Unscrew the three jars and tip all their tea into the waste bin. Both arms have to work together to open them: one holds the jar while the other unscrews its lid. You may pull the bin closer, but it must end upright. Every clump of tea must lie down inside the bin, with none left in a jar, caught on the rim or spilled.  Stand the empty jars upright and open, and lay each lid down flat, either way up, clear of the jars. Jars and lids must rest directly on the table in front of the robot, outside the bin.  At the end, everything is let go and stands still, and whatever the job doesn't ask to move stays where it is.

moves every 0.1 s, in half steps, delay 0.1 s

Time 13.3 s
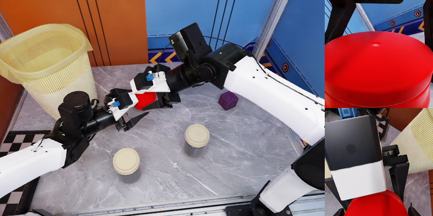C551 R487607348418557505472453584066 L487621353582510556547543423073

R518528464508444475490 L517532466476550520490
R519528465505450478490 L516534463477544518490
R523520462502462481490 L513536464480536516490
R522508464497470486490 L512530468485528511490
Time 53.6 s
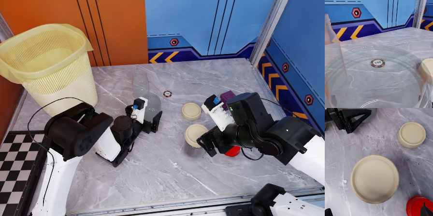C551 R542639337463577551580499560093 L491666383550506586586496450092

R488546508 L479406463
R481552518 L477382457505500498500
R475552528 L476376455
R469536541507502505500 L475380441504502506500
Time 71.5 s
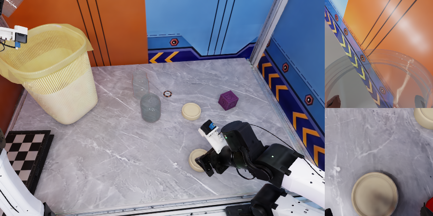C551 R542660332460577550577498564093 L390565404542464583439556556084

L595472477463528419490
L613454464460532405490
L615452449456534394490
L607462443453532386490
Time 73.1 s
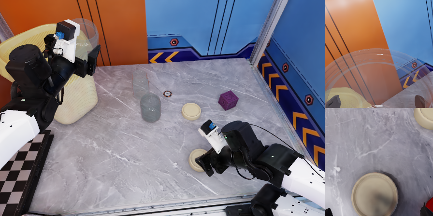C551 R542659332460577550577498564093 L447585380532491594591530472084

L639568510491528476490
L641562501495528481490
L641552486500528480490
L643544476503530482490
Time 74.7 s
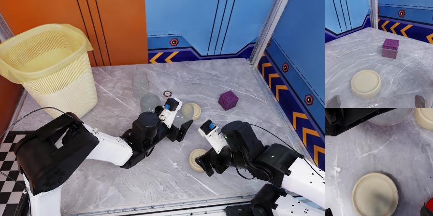C551 R542659332460577550577498564093 L521651363570515569570497429084

L508544486516506483490
L511528485517506481490
L511506485517506481490
L510496487516508483490
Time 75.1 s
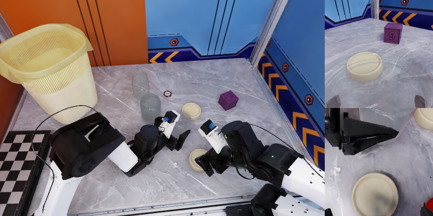C551 R542659332460577550577498564093 L521665363570513570571497430084

L508498486511508489490
L508498486508508492490
L512498483504508495490
L512498483504508495490
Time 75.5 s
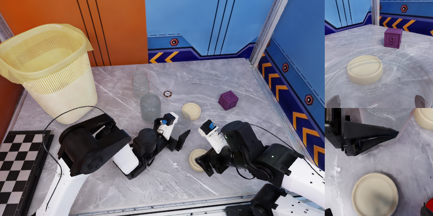C551 R542659332460577550577498564093 L521666363570508571571497430084

L512498483504508495490
L511498485504508495490
L511498485504508495490
L507498488503508497490
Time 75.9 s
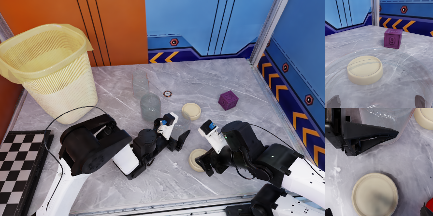C551 R542659332460577550577498564093 L520666363570506571571497430084

L507498490501506498490
L507498490
L504498491
L503498493
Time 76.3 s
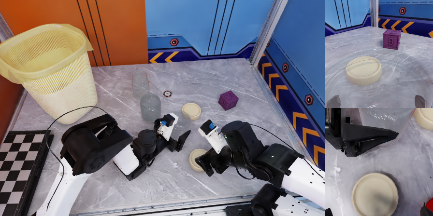C551 R542659332460577550577498564093 L521666363571505570570496429084

L500498496
hold
hold
hold
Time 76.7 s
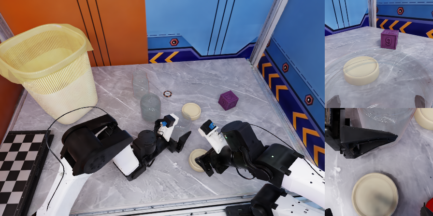C551 R542659332460577550577498564093 L521666362572505569569496428084

hold
L499498502500500500514
L499498502500500500510
L500498500500500500509
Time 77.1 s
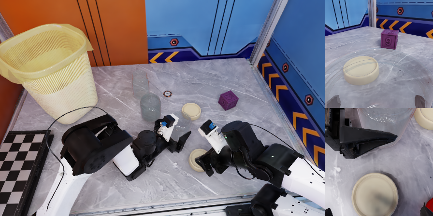C551 R542659332460577550577498564093 L521665362572505569569496428088

L499504502
L499510502
L499510502
L496506498
L493502495
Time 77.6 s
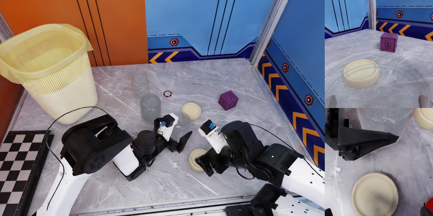C551 R542659332460577550577498564093 L521664362572503569569496428092

L486490487
L480476481
L474450474
L471432470
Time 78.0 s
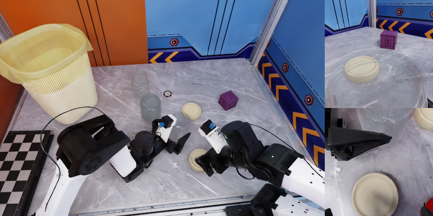C551 R542659332460577550577498564093 L519663360572505569569496428092

L468416467
L466408468
L470418470
L472432473495500507500
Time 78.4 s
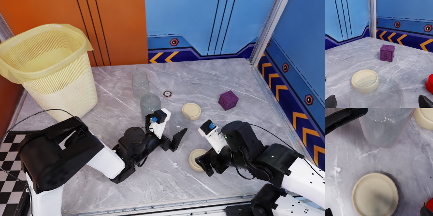C551 R542659332460577550577498564093 L514646355573500569569496428092

L480466481492500509500
L484494487491500511500
L491518492488500512500
L493530495491500511500
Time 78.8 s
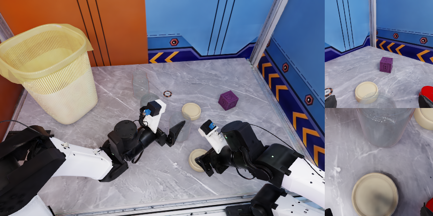C551 R542659332460577550577498564093 L511634352573499569569496427092

L495526496492500509500
L497518497495500507500
L497512497
L496508498
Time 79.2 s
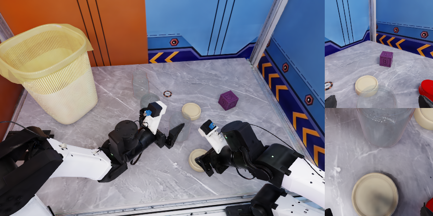C551 R542659332460577550577498564093 L511637352573503569569496428092

L496506498
hold
hold
hold
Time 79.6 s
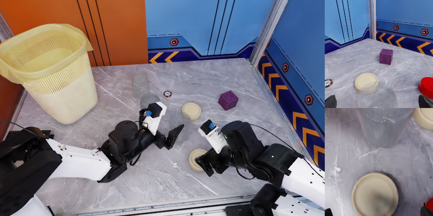C551 R542659332460577550577498564093 L511638351573505569569496428092

hold
hold
hold
hold
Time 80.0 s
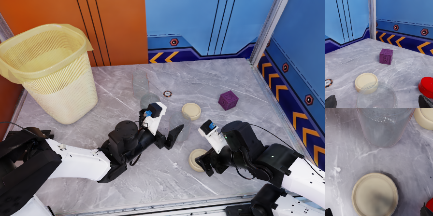C551 R542659332460577550577498564093 L511638351573505569569496428092

hold
hold
hold
hold
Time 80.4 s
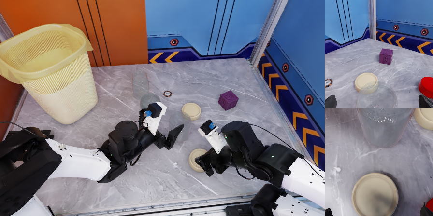C551 R542659332460577550577498564093 L511638351573505569569496428092

hold
hold
hold
hold
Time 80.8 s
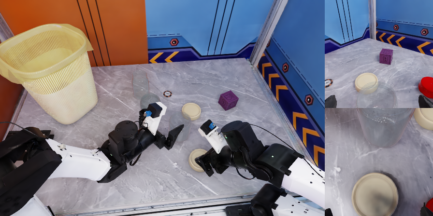C551 R542659332460577550577498564093 L511638351573505569569496428092

done
